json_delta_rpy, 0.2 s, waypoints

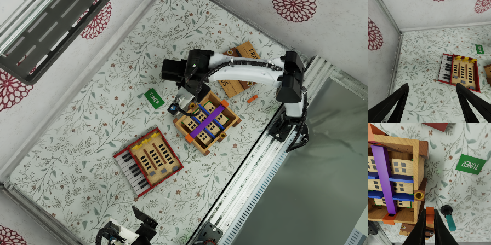R 353 -123 126, 0 6 -100, 100 -7 -1, 13. L 270 330 227, 76 -7 -64, -10 -100 -1, 89. Camera 219 106 985, 11 -15 -98, -81 -59 0

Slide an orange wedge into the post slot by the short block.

{"right": {"position": {"x": -42.8, "y": -0.3, "z": 12.7}, "rotation": {"roll": 0.4, "pitch": -0.4, "yaw": -3.6}, "grip": 0.00}, "left": {"position": {"x": 0.0, "y": -0.1, "z": -0.2}, "rotation": {"roll": 0.0, "pitch": 0.1, "yaw": 0.0}, "grip": 0.96}}
